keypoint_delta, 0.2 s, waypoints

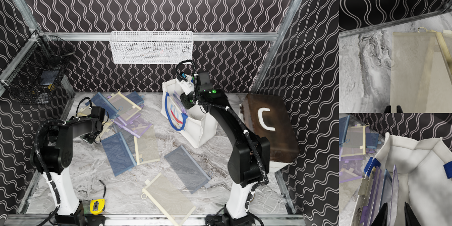R 71 643 615, -36 67 65, 80 -13 58, 25. L -429 862 545, -54 79 30, 39 -8 92, 10. Camera 885, 0 78 63, 100 0 0

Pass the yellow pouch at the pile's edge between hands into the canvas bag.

R497511501498504495505503500 L517444487501501494509500512
